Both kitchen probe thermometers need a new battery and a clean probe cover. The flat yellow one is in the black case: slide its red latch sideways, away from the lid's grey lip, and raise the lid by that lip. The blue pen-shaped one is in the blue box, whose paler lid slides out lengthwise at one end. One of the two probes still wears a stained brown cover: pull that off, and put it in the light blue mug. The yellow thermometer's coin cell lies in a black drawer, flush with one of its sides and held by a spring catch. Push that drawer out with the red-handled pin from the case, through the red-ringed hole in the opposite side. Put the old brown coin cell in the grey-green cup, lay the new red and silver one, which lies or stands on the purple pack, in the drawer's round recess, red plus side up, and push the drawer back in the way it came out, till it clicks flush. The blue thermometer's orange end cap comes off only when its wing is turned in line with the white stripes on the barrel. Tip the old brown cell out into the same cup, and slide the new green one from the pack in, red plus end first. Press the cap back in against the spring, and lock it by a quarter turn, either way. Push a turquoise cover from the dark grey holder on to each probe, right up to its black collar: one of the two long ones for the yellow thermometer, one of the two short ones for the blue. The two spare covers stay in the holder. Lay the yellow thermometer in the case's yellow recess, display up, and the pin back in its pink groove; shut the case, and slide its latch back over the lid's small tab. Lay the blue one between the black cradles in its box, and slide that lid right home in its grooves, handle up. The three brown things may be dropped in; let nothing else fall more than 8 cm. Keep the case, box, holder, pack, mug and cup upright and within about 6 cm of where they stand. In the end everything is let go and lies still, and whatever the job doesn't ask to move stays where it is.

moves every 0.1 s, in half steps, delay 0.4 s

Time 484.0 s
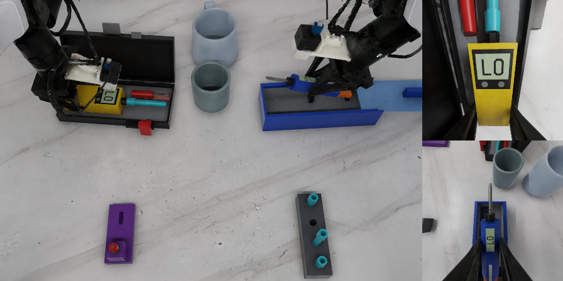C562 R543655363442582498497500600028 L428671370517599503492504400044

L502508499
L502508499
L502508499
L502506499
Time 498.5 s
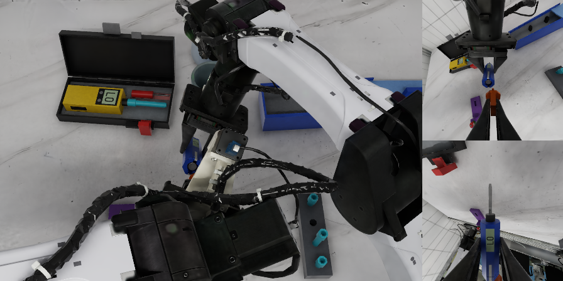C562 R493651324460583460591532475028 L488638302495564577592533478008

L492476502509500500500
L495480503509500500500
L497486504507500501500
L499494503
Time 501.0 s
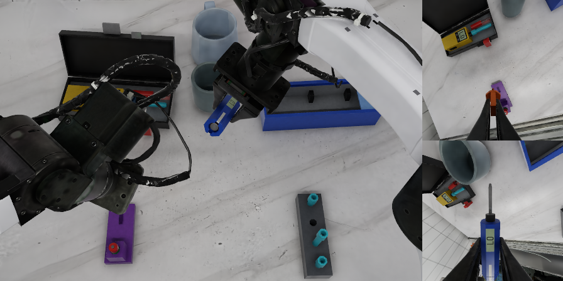C562 R506639336459591494577531445028 L456643309498590544591520463008

R520504570521532492500 L469546528462514490500
R519514582523534491500 L475556521466512490500
R516524594524538491500 L482562513471510490500
R516534608525542488500 L493570503478508491500
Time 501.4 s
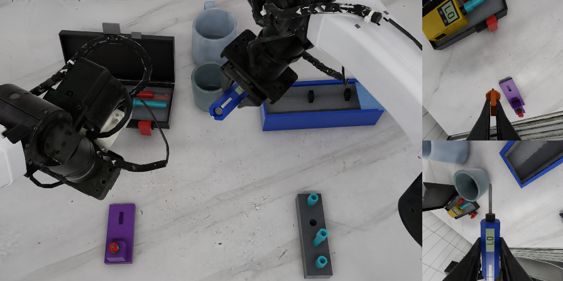C562 R509639343462592505570533436028 L447652314496597525589515457008

R513546616525544488500 L502572499486504489500
R515552615523542487500 L509554496490504489500
R516548603521540488500 L508540489491502491500
R515538591520534490500 L508528489491500491500
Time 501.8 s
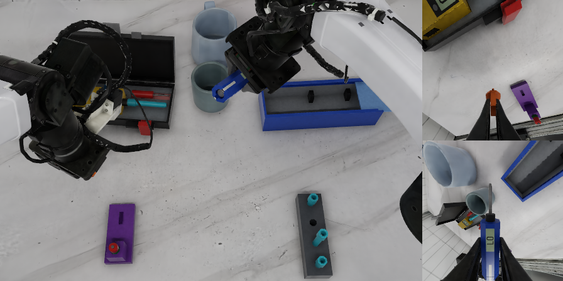C562 R511639351466592519560537429028 L440659320496599511588509454008

R513530578518528491500 L507528488491500491500
R511526570516524492500 L506532486489500492500
R510526562514520493500 L506534484489500492500
R511528555512518492500 L505530487490500494500
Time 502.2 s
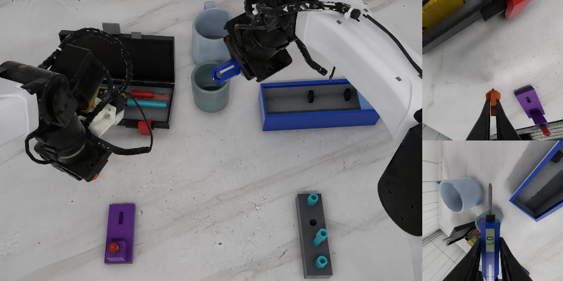C562 R511644362474592530550539423028 L440663321496599510587508452008

R510530548510516493500 L504524489493500495500
R509528547510514493500 L503522492495500494500
R508526536508510494500 L504526489493500495500
R507522532508508494500 L503530488493500495500
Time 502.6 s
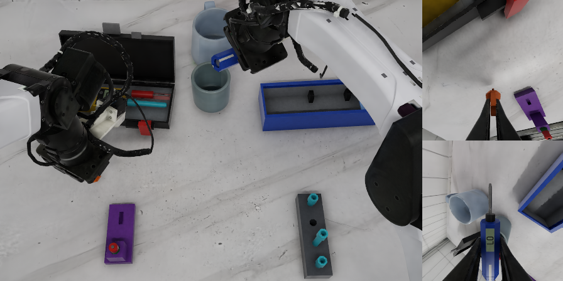C562 R512647370480590538542543420028 L440665320498600509587507452008

R505520529506506495500 L503528488493500495500
R504520527506506495500 L503526488491500495500
R504520527506506495500 L504520489491500495500
R505524524505504493500 L502518490493500495500
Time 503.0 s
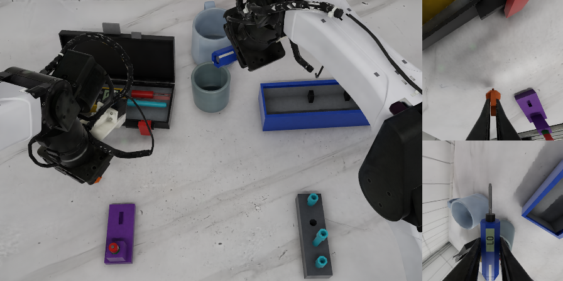C562 R512648373482590540540544419028 L441666321498600510587506452008

R506522522504504494500 L502516490493500495500
R504512513 L502514490493500495500
R503500510 L502514490494500496500
R500492504 L502510490495500498500
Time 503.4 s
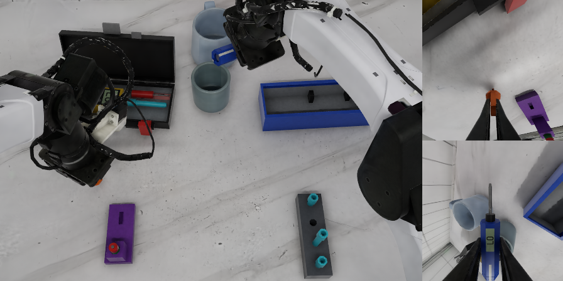C562 R512648374483590541539544419028 L440668320498600509587506452008

R499492503 L502506495
hold
hold
hold
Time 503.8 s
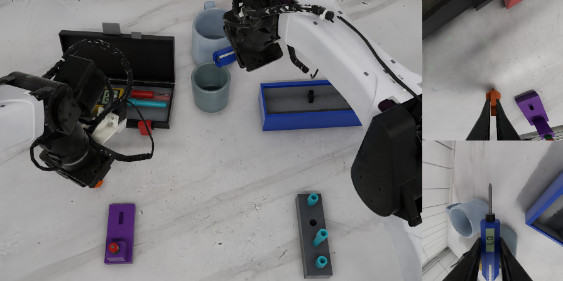C562 R513651376486590542539544419028 L441669319500600507588504452008

hold
R502496499507500488500
R504490500515502475500 L500502500
R504486500521502465500
R496482495525498459500
R491482491524496457500 L500502500500500500522
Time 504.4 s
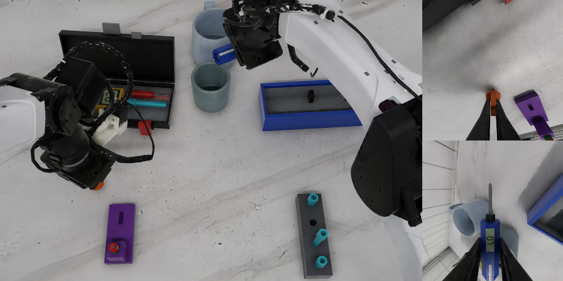C562 R513650377486589543539545420028 L441670319500600506588503452008

R497478493525498459500 L500502500500500500522
R503474496525500459500 L499502498500500500514
R507472497527500458500 L498502496
R505470497527500458500 L497480495498500501500
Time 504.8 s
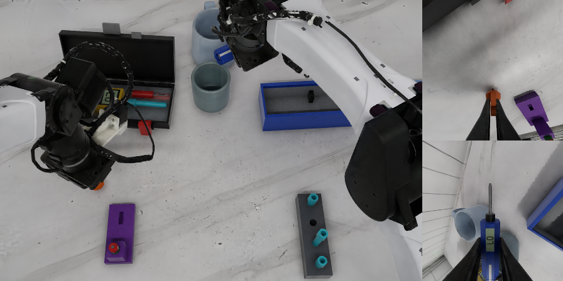C562 R513650377499586551544546423028 L441670319500600506588503452012

R504472494527500458500 L497456495
R502466495527500458500 L499438498
R502466495527500458500 L501422506
R502466495527500458500 L503434510507498497500
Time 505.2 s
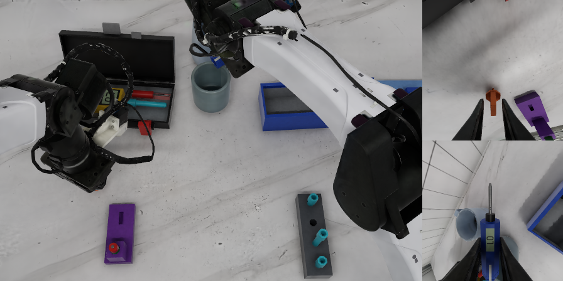C562 R512649377514579559553545428028 L441671319500600505588503452029

R502470495526500457500 L503450510508498498500
R501472493525500459500 L507456492519492493500
R500474491523502460500 L514452482531488490500
R502482490517502470500 L518444469544484486500
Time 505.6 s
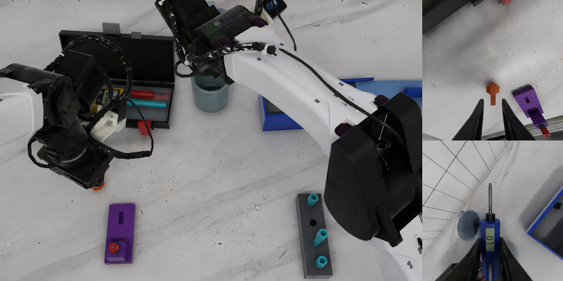C562 R511648376527568568562542434028 L441666319499600504587502452029

R503486492510502480500 L526442470550482485500
R505496493505500487500 L526446476552478484500
R507500492501500488500 L524450482552476484500
R505502491500500491500 L521454483554474483500
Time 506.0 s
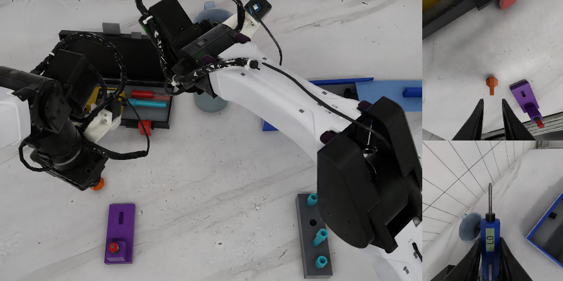C562 R510646376537555575569538438028 L441662315501599510589503454029

R505496491500500491500 L521456483554472483500
R505496491501500493500 L519460484556472482500
R503498492499500494500 L518464487558470481500
R501494493 L515470486558468481500
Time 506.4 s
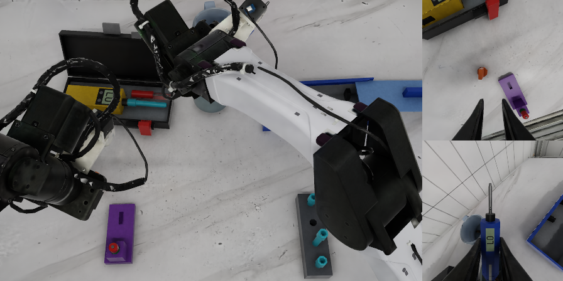C562 R510645376539552576570537439028 L444658307507596529591506459029

R498488496 L514472487559466479500
R498488496 L512476488559464476500
R501490497 L510478489560462473500
R502490499 L507478492558462472500
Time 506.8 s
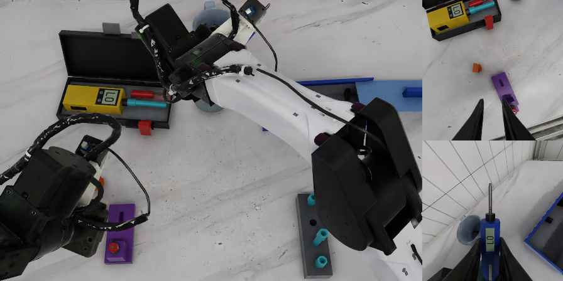C562 R511646375541551576571535439028 L448657299510584553594509468029

R502490499 L505474496553464472500
R500490500 L501470502546466471500
R500490500 L498468510536470474500
R499488503 L497472508530474479500
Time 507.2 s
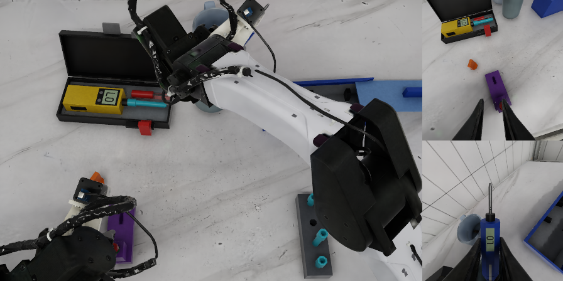C562 R510646375541550576572534439028 L452660291511570571596510475029

R499488503 L500476504524480482500
R499490503 L504482498524486484500
R501494502 L501484497523488487500
L501486497523488487500
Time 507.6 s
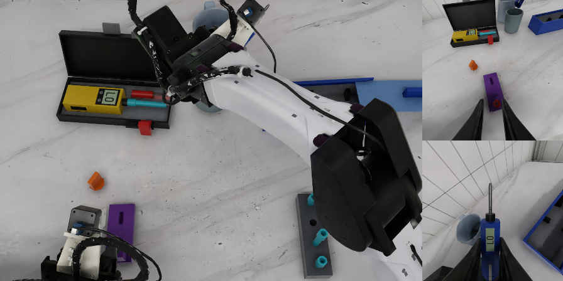C562 R511646375541551576572533439028 L454661289509556582599506485029

L500482500521490488500
L497484504515492490500
L498482505510494493500
L498484505509496496500
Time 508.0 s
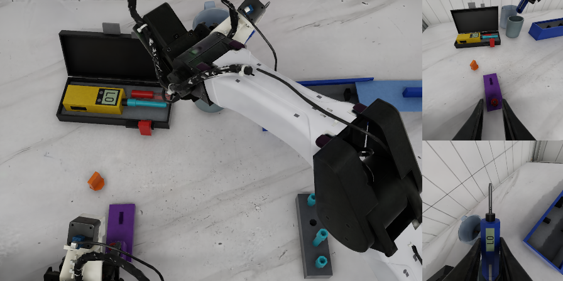C562 R510644375541550576572534439028 L455662288507551586599505488029

L498484505509496496500
L498482505509496496500
L498482505509496496500
L498482505509498496500
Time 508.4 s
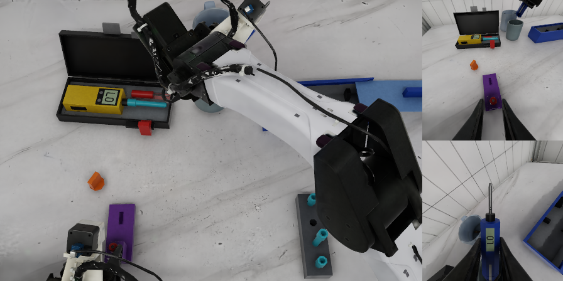C562 R510644375541550576572534439028 L456662287507548588599504490029

L500484504507498497500
L499488503505498497500
L499492503
R497504499 L500494500
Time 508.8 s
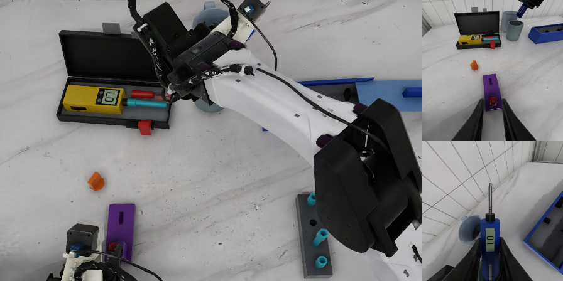C562 R510644375541550576572534439028 L455662287507547588600503491029

R499504498
hold
L504498500
L504498500
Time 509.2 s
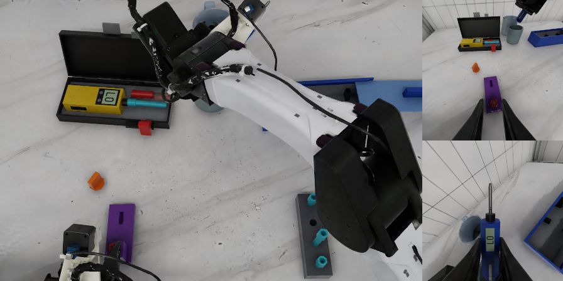C562 R510644375541550576572535439028 L455661288506544589600503492029

L504498500
L504498500
hold
hold
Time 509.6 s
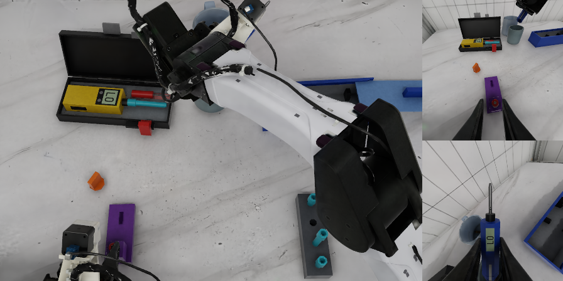C562 R510644375541550576572535439028 L455660288506544590600503492029

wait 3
R505500502490498511500 L506512504501502497500
R512498503481498525500 L511522508
R511486504474498534500 L509532509
R514470506474500543500 L500540509
R495470494475496545500 L496538506
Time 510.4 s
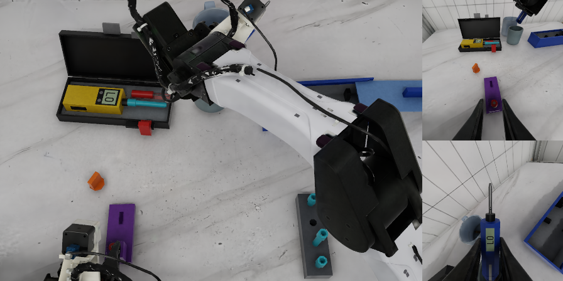C562 R510644375540550576572535439028 L456660288506544590600502492029

R473488475472490542500 L496534502
R453498463469486542500 L496534500
R437496457471484545500 L493538499
R435494456471484545500 L490532498498502505500
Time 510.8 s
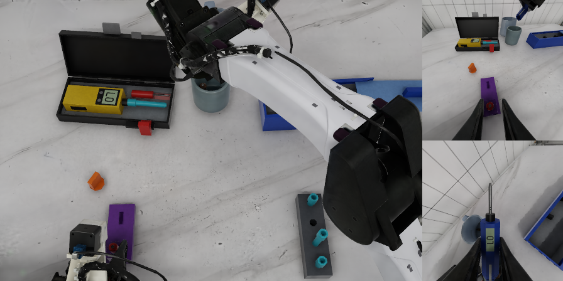C562 R512642377531563571565540436028 L457663289507543590600500492029

R434496454471484545500 L490524498498502505500
R432490455473484546500 L493516499
R432490455473486546500 L490516498496502506500
R432486455473484546500 L488518499497502508495
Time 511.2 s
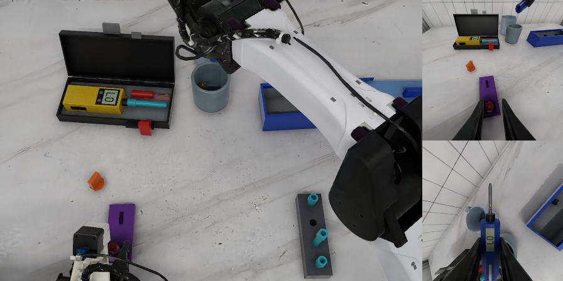C562 R508641374514576563560544433028 L458666289508542590600500491029

R430478456474484548500 L488518499497502508495
R430474456475484550500 L488516499496500506490
R434472459475486550500 L495510498497500504490
R450472469482488537500 L497504499498500501490
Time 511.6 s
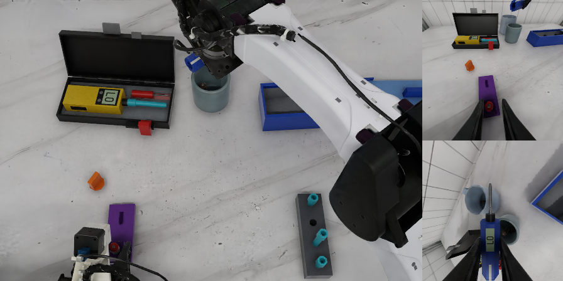C562 R500642368495585552554547430028 L458667289508542590600499491028

R453474471485490534500 L497504499498500501492
R457476474486490531500 L497502499498500501493
R458476478486490531500 L497502499498500501494
R465478482491492527500 L499502498498500501495
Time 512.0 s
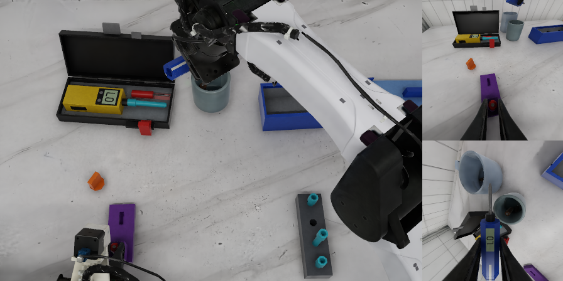C562 R491641363474588541549548427028 L457668289508543590600501491016

R469480486492492524500 L497502499498500501505
R472480487493494523500
R472480489493494523500
R474480488493494523500
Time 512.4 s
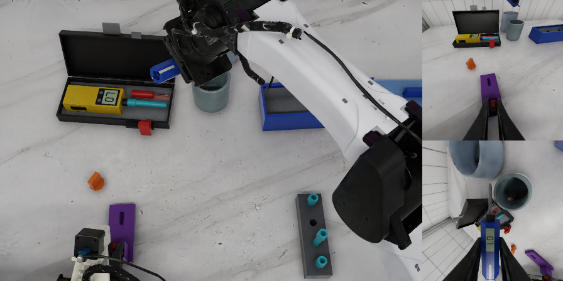C562 R486640359463587533545548425028 L457668289508543590600501491013

R476478492494494520500
R482478495498494514500
R488480499501496511500
R492480502502496508500
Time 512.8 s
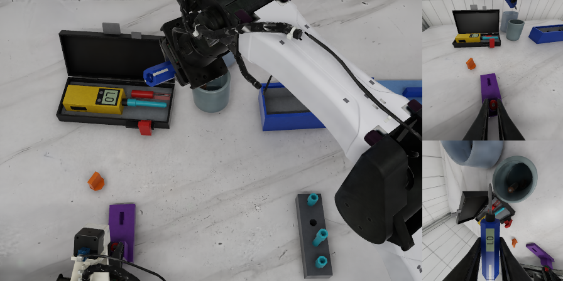C562 R484640357457585529543548424028 L457668289508543590600501491013

R492480502502498508500
R492482502502498508500
R492482502502498508500
R492482502502496508500
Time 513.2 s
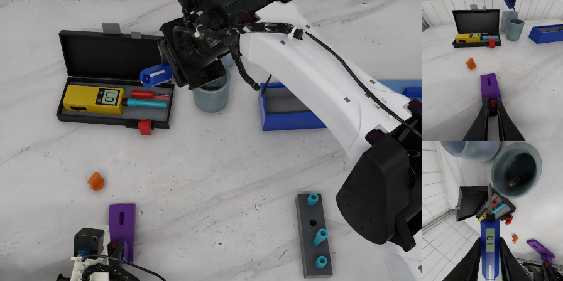C562 R482640356453584526542548423028 L456668289508543590600501491013

R492482502503498507500
R494484501503498505500
R496486500
R497492499
hold
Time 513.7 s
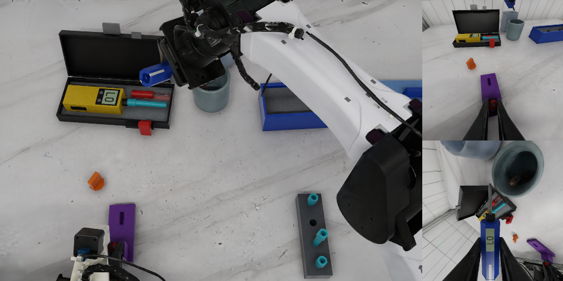C562 R482640356451584525542548423028 L456668289508543590600501491013

hold
hold
R492498473497498508500 L500496500
R484494443495496518500 L500492500
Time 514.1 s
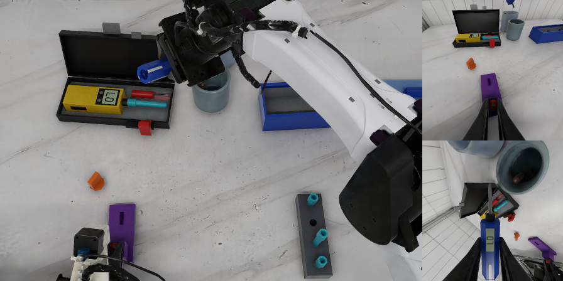C562 R481638356449582526541550424028 L456668289508543590600501491013

R483494417492494524500 L500492500
R473486411491492528500 L503492501
R464484431495492527500 L503494501
R464500431491492528500 L505494502
R472518427487492528500 L505494502
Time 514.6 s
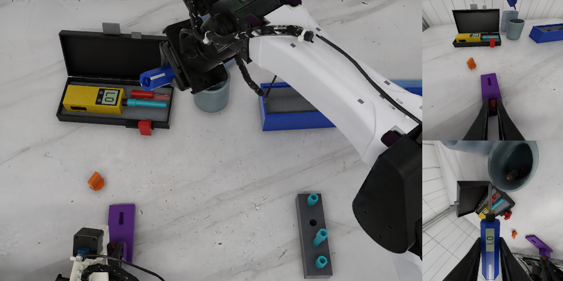C562 R482639353448582524541549423028 L456668289508544590600502491013

R479524437486492522500 L505492502
R476526445488492526500 L505494502
R474528450488490530500 L505494502
R482544449486490531500 L505494502
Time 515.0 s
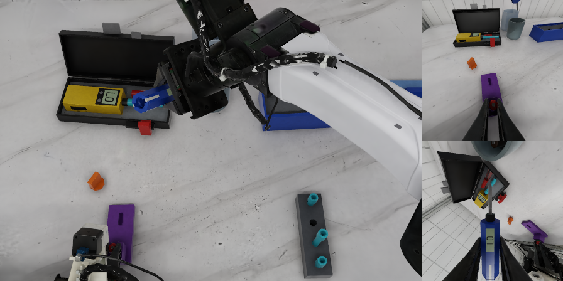C562 R480636339437575519536550422028 L456668289507544589600502491013

R481544456485488529500 L505494502
R481532469489490528500 L505494502
R482522477492492524500 L505494502
R486520480492492521500 L505494502
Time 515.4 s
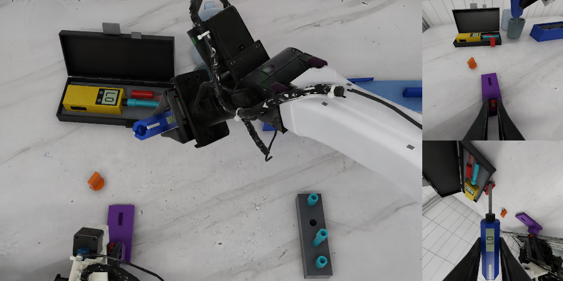C562 R480640331429570513534549419028 L456668289507544589600503491013

R489520481493494517500 L504494503
R492520484493494512500 L504494503
R496522487494496510500 L504494503
R498526487493496508500 L504494503
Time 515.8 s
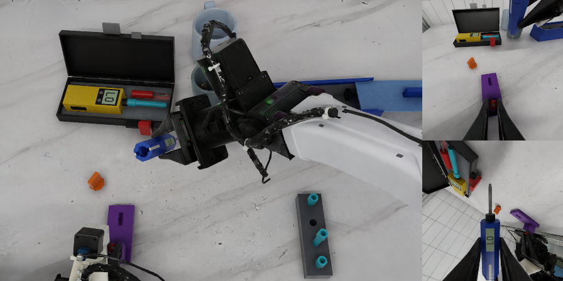C562 R478648324421561504532547417028 L456668289507544589600503491013

R502532486492496506500 L504494503
R505530487492498502500 L503494501
R506530488493498499500 L503496501
R504528489493498499500 L501496502
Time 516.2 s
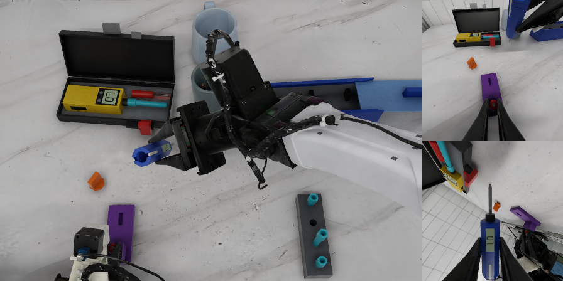C562 R477649323417556502530548417028 L456668289507544589600503491013

R505526491493498499500
R505526491493498499500
R505526491492500497500
R505526491492500497500
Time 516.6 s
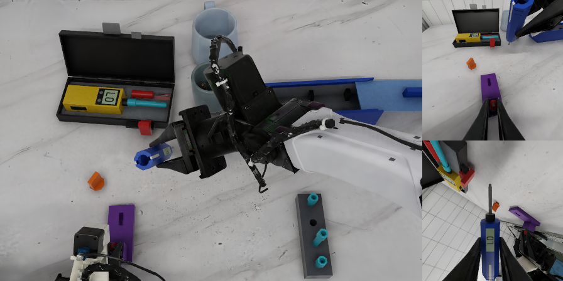C562 R477650322416555501530547417028 L456668289508544589600502491013

R504526489492500497500
R503524492495498498500
R500520496
R499514498
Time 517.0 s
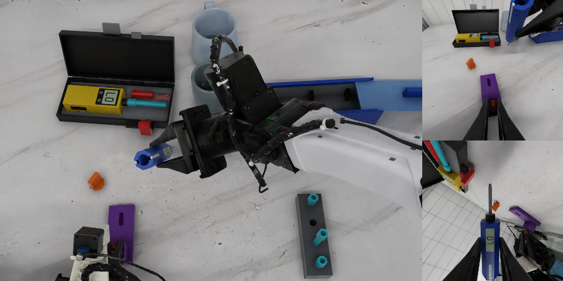C562 R477650322416554501530547417028 L456668289508544589600501491013

R499514498
R502514499
R502510499
R500506500
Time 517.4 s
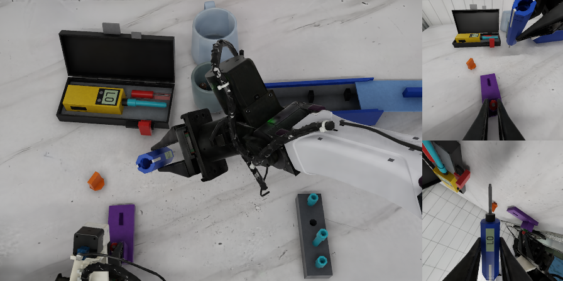C562 R478651321416554500530546416028 L456668289508544589600501491013

hold
hold
hold
hold
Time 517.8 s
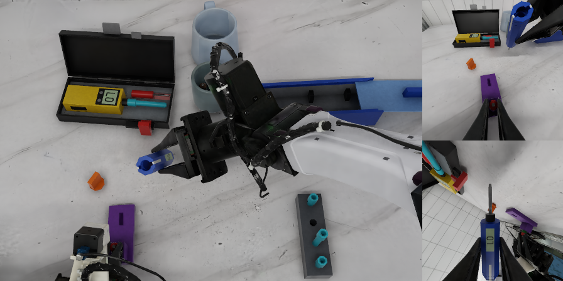C562 R478652321416555499530545416028 L456668289508544589600502491013

L497486499
L495472498500500504500
L495458498
L493456499499500507500
L489460496499500507500
L489464496497500508500
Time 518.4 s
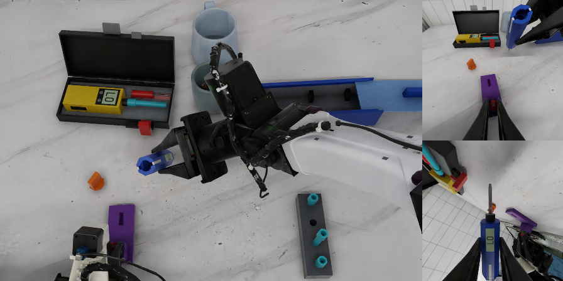C562 R478653321416555499530545416028 L456667289508544590600501491013

L491482495495502509500
L494498492494504510500
L482512500478508515500
L474514506462512518500
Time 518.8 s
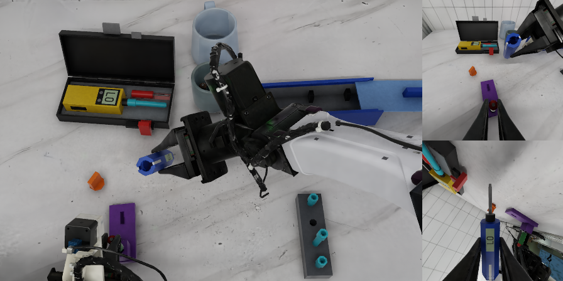C562 R478653321416555499531545416028 L457658290508542590600499491013

L468510513450514515500
L473512508441522515500
L475520503437526517500
L479524499434530514500
